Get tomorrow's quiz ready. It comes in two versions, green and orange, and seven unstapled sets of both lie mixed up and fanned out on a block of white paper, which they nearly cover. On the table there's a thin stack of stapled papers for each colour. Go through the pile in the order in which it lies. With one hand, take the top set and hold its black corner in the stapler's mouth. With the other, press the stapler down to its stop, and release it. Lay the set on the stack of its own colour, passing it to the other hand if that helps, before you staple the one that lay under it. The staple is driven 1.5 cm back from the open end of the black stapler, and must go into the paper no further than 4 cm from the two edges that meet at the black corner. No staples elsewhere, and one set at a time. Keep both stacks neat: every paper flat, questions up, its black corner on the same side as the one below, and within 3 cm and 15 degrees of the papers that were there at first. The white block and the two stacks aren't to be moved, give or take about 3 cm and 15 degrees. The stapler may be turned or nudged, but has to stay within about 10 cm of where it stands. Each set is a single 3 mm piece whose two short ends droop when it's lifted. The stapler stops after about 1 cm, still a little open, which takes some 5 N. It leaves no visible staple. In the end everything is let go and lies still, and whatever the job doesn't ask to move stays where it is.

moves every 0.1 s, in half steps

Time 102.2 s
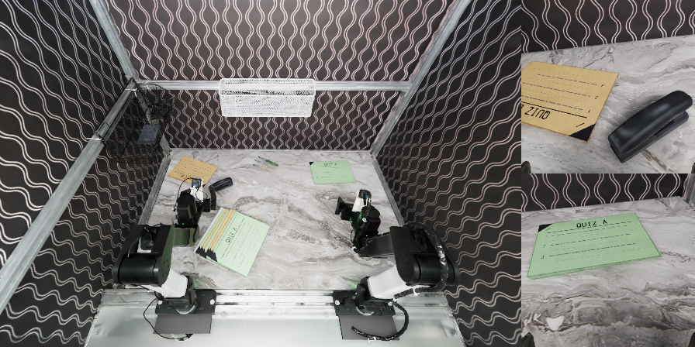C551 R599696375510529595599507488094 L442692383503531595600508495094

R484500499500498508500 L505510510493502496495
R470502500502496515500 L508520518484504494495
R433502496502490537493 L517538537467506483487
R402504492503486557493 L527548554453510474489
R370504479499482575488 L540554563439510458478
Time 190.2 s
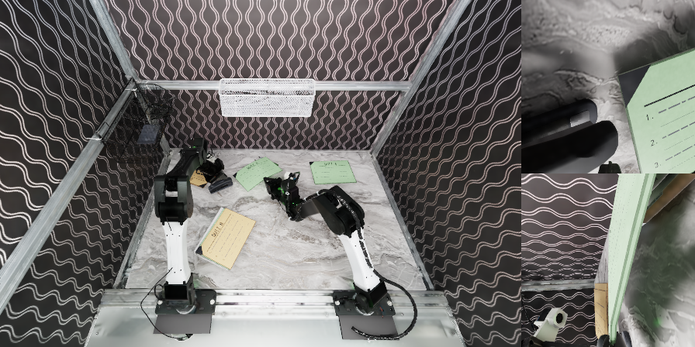C551 R509704410447519582515598488003 L463704409551583521574445537000

L501492501
L501492501
R493502493499498501498 L500492500
R484502488497496503498 L500494500
R472502480499494501498 L500494500
R462502474500492500498 L500494500
R459502471501490499498 L500496500
R462502471503490497498
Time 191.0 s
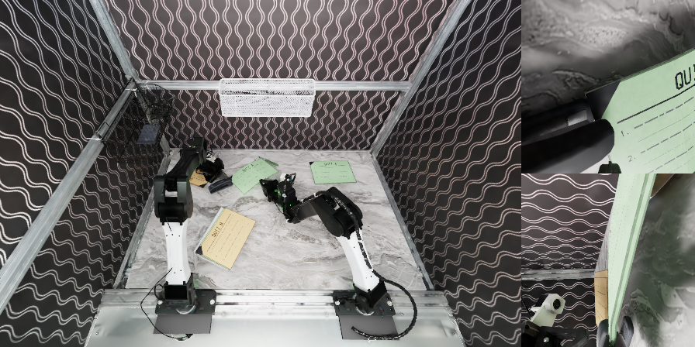C551 R503704406443519580516598489003 L463703410551583522574444537000

R468502476503492497498
R472504477503492497498
R481504485
R490504491
R496504496
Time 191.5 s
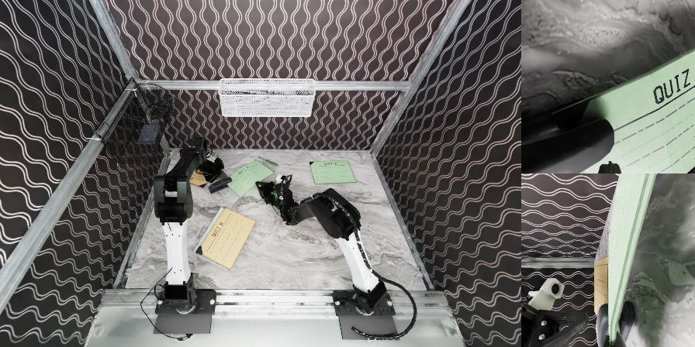C551 R499704403440518578518598491003 L463703410551583522574444537000

R497504497
R497504497
R497504497
R497502497
R497500497
R497500497
R497500497
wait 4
L501512499496500499500
L500524497494500500500
L500538494490500499500
L500552492486500501500
L499562489484500499500
L499572486482500499500
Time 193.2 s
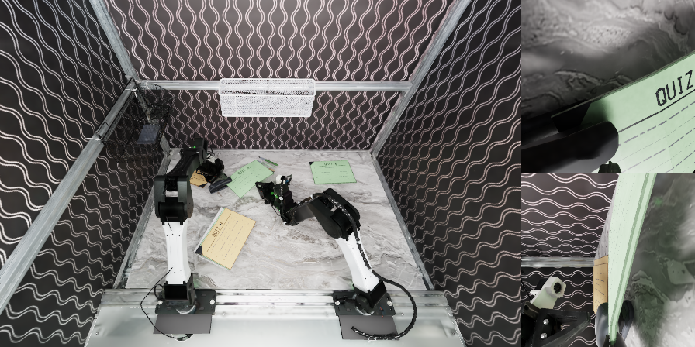C551 R499704403440518578518598491003 L463704409551583521574445538000

L499564489483500501500
L501552490486500501500
L500542492489500501500
L500540492489500501500
L500540492489500501500
L500540492489500501500
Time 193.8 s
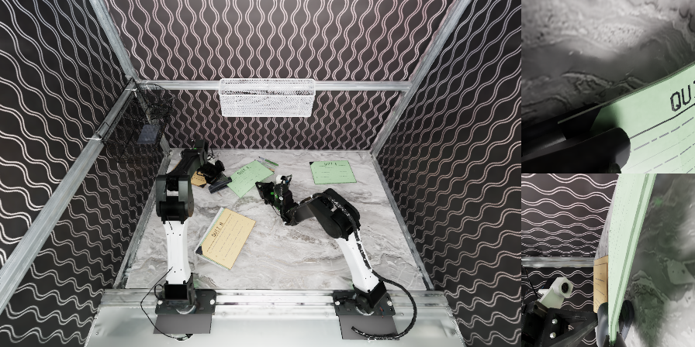C551 R499704403440518578518598491003 L463707409551584519574445539000

L500538492489500501500
L498534490490500502500
L497528489492500503500
R500496500 L497522489492500503500
R500494500 L497520489493500502500
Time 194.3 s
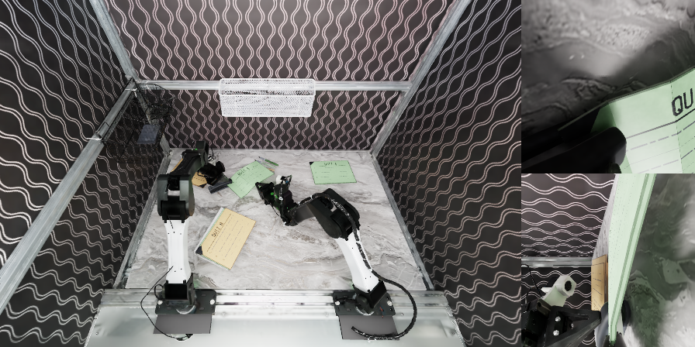C551 R499705403440519578519598490003 L464709409553583518573445540000

R500494500 L495518490494500503500
R500492500 L495516490494500503500
R500494500 L495516490494500503500
R500494500 L495516490494500503500
R500494500 L495516490494500503500
R500494500 L495516490494500503500
R500494500 L495516490494500503500
R500494500 L495516490494500503500
R500494500 L495516490494500503500
R500494500 L495516490494500503500
R500494500 L496488496501500501500
R500494500 L499458501510500501500
R500494500 L500432506517500499500
R500494500 L503404511525502499500
R510494507499504501498 L504396514527502497500
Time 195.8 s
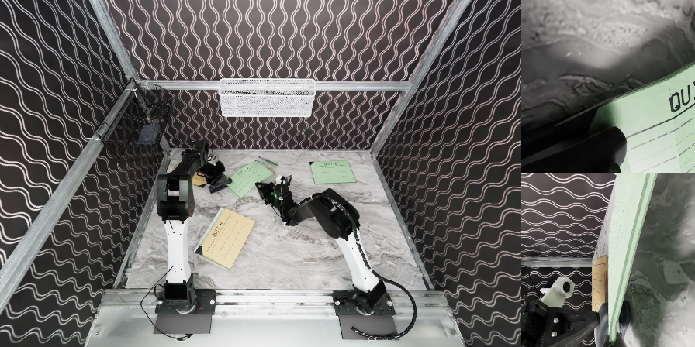C551 R499705403440518578518598491003 L464707409553583519573444539000

R522496515 L505392515530502497500
R551482536497512503498 L504424514521502498500
R576464553498518509498 L505448515517502496500
R616444557496526510498 L505446518518502495500
R640430546495530509498 L505444518520502496500
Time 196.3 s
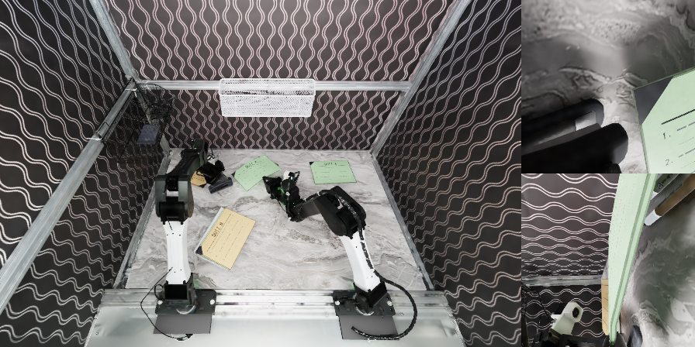C551 R511699410447515583513599490003 L464706408552583519574445539000

R650430528493530507498 L505444518520502496500
R650440520492530506498 L507444520520502496500
R654468515489528503498 L505440521520502496500
R659496512486528501498 L507440522520502496500
R662518509484526499498 L505442521520502496500
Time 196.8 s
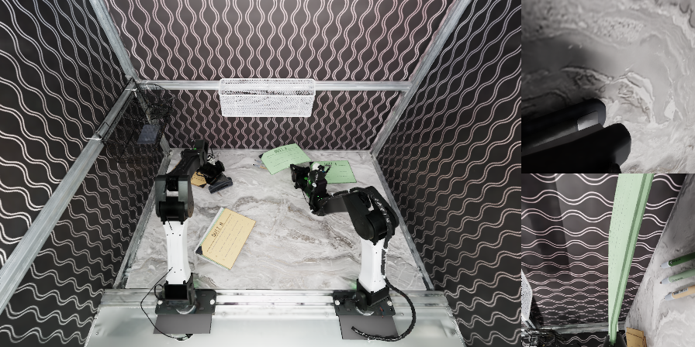C551 R542685414465511593506599490003 L464706408552583519574445539000

R662526506486526498498 L507442520520502496500
R659526504487524499498 L506448517517502496500
R656522501490522499498 L506466511511502497500
R653534501487524499498 L504490504
R653546501484524499498 L504504501
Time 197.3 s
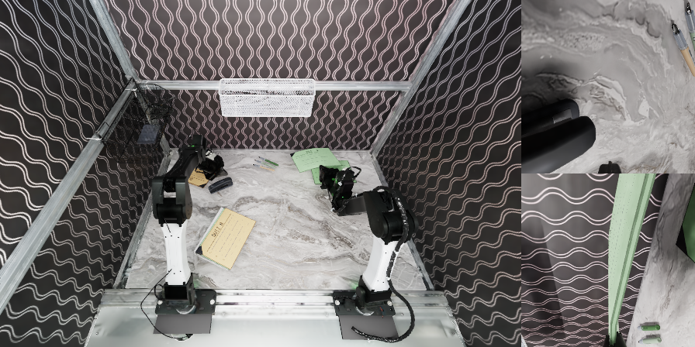C551 R577689415484517597503599483003 L464699411553581526573441534000

R639554502484524499498 L503508500
R630566499484524499498 L501508501
R586584497484516499498 L500508500
R549602496484508499498 L500508500
R520596496484502499498 L500508500
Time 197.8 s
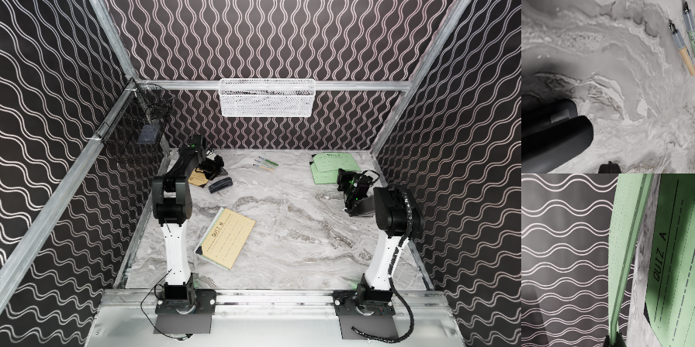C551 R598697416498521598500598479003 L464698411553580526573440533000

R504580496489498501498 L500508500
R503552497493498499498 L500508500
R503538497493500499498 L500508500
R504534496493500499498 L499510499
R504534496493500499498 L499510499
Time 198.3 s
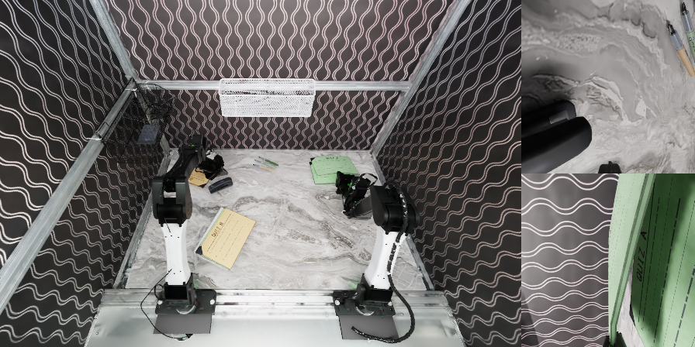C551 R598701416497521598500598479003 L465698411553580527573440533000

R505536494490500499498 L500510497
R505538494490500499498 L500508497
R503536494490500499498 L499504499
R501530496490500499498
R501518496493500499498
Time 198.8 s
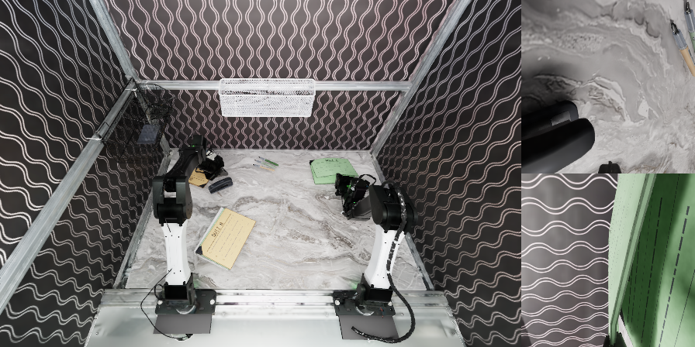C551 R598705416497523597501597477003 L465699411553580526573441533000

R501510499
R501506499
R501504499
hold
hold
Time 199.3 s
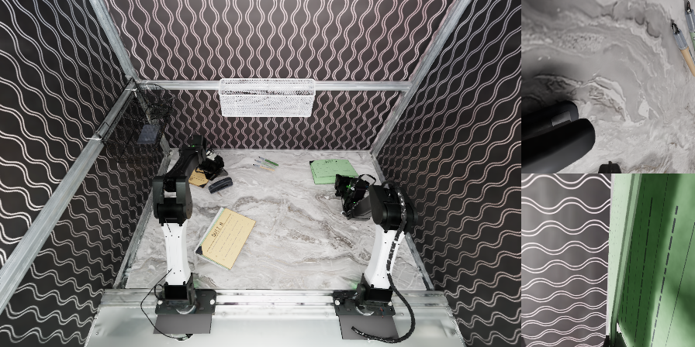C551 R598706415497525597501597475003 L465699411553580526573441533000

hold
hold
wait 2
R501488501503500500514
R501478501503500500505
R500494500493500499507
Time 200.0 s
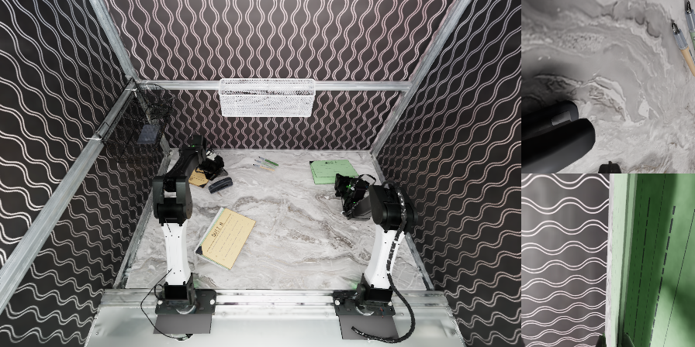C551 R598706415497526597501597474009 L465699411553580526573441533000

R501510499482500499500
R501514499477500498500
R502512504474500498500
R503494494486500498500
R503482481493500499500
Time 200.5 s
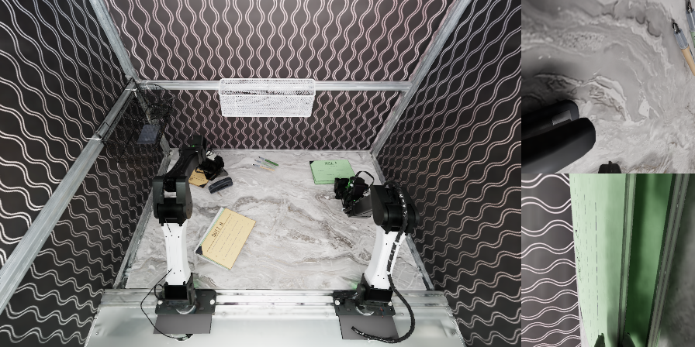C551 R598712413497540592501592460012 L465699411553581526573441534000

R488470448501496499500
R472468421503490500500
R433464407507476498511
R401456410514464499511
R371450413518454501513
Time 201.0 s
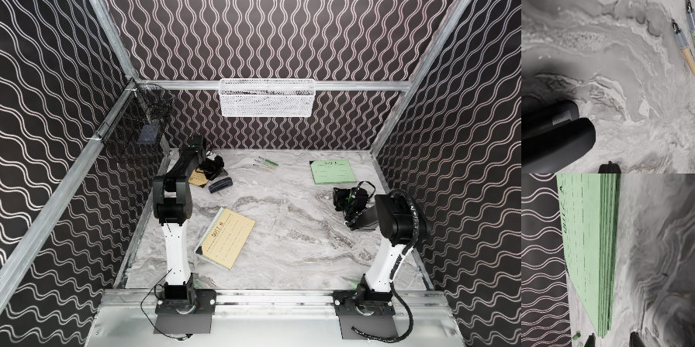C551 R592711397490543590505590457022 L465699411553581526573441534000

R358452412519448503508
R360450410519448503511
R363450410520450505507
R362454407520452505509
R362460405517454505506
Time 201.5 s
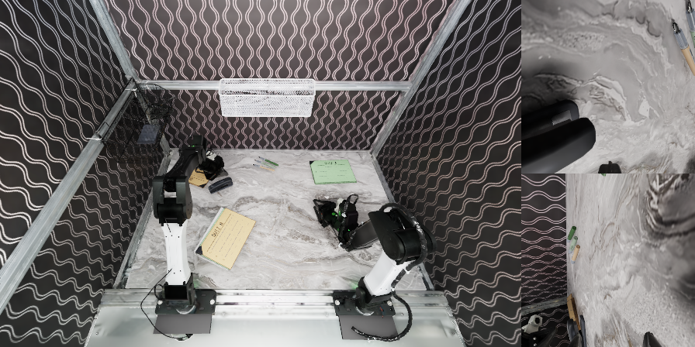C551 R561707374457538582517593466040 L465699411553581526573441534000

R365464405516456506507
R369464406516458509500
R374476407513464509500
R375488405509468508500
R378490408508472510500
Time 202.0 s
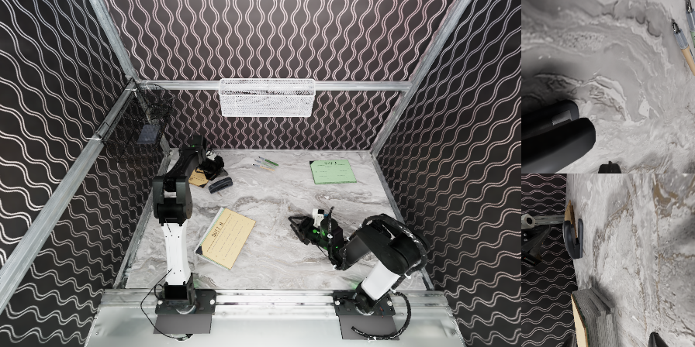C551 R531705352430533564525594478045 L465699411553581526573441534000

R382494409506476508500
R385492412506478511500
R384490414506480511500
R383486429506482514500
R384480440506484517500
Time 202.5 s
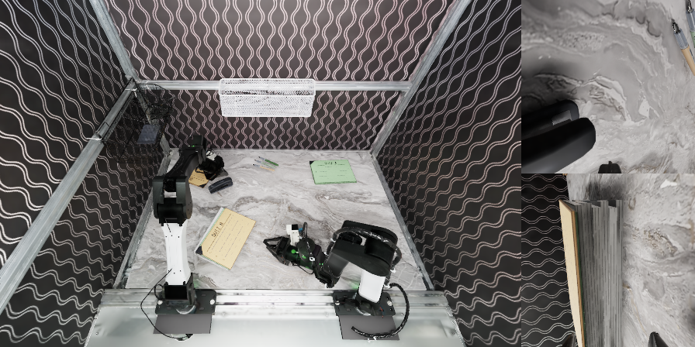C551 R506707330416530545527595487045 L465699411553581526573441534000

R400482474506492517500
R415488496505498515500
R432490519505504515500
R440492527504506514500
R450492525502506513500
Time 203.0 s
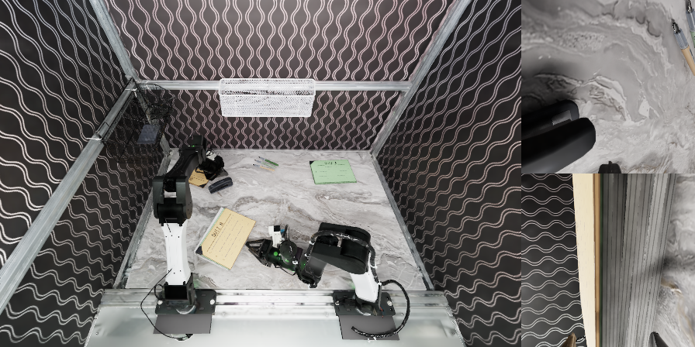C551 R491707330412523542521597491045 L465699411553581526573441534000

R457492520503504511500
R474494511500504508500
R485496505500504506500
R493494502
R493494502
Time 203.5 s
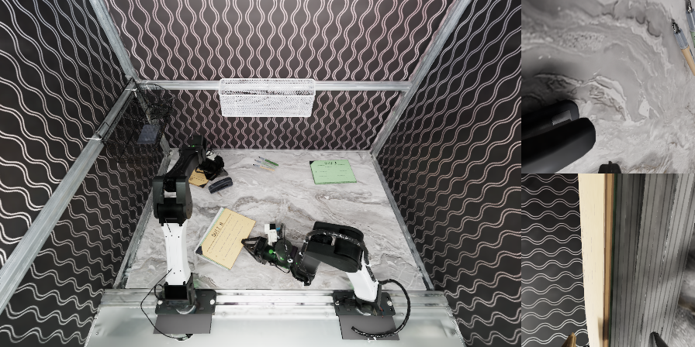C551 R487707332412520543519598492045 L465699411553581526573441534000

R493494502
R492494500
R494496500
hold
hold
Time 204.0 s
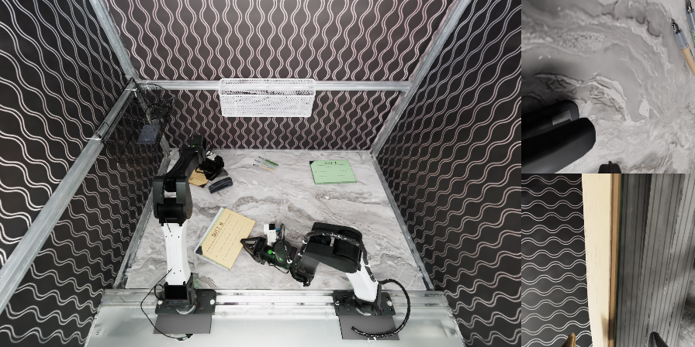C551 R486706332412519544517598492045 L465699411553581526573441534000

hold
hold
hold
hold
R499500499500498500460 L500506497497500500500
R499500499500498500460 L497514494493498502500
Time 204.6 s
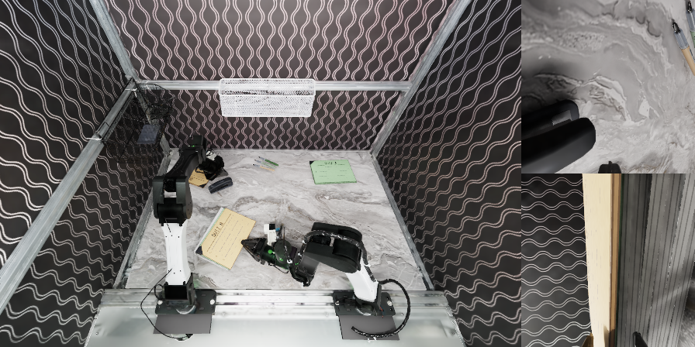C551 R486706332412518545516598492015 L465699411553581525573441534000

R499480499500498500476 L494520492492498503500
R499464499500498500494 L492524490487498505500
R503430506500500500494 L494520492490498505500
R506398514501502501494 L494512495493498505500
R524396554505510507494 L495508493
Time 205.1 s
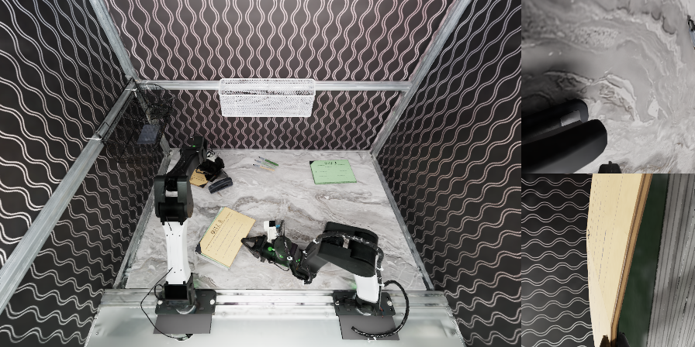C551 R486697333413518545516598492006 L464702410553582522574443536000

R540414590505518510494 L496504496
R555454633506528508494 L494504497
R559470646508530510494 L494504497
R557468646510528512494 L496502499
R552474645513526512494
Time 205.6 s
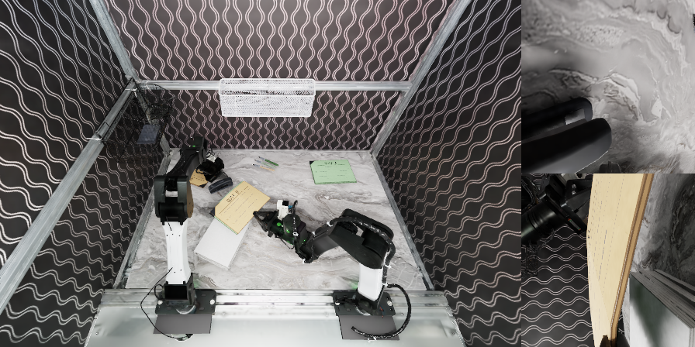C551 R498693361425516564512599489006 L464702410552583521574444537000

R552486642513524506494
R552496642510524501494
R555498642511524499494
R555500642511526497494
R549508639508524494494
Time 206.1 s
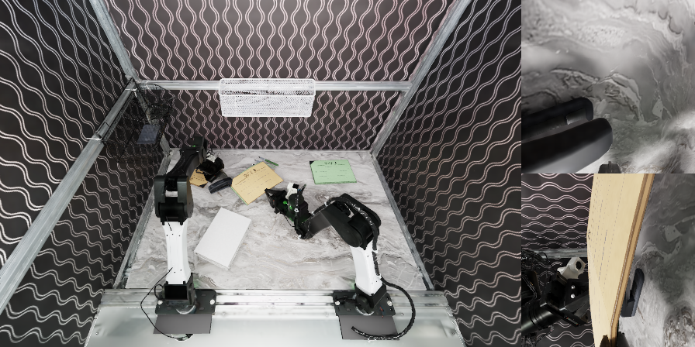C551 R511697391440515579510599489006 L464702410551583521574444537000

R543514634507522493494
R511520604502514491494
R482526576500506492494
R468524544498500490494
R463518523498496493494
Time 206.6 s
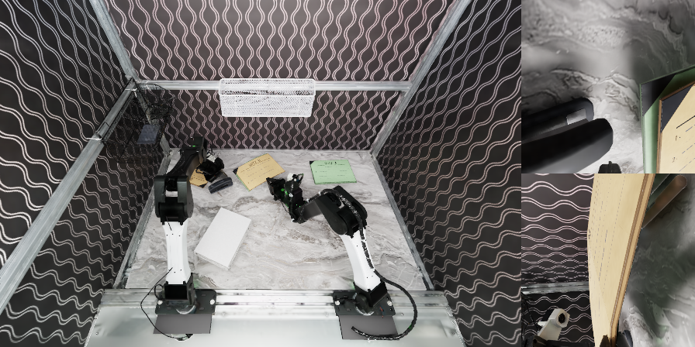C551 R511704409447518583513598487006 L464702410551583521574445537000

R475504510500496494494
R488492508
R496484507
R498480509506500500494
R498476509507500501494
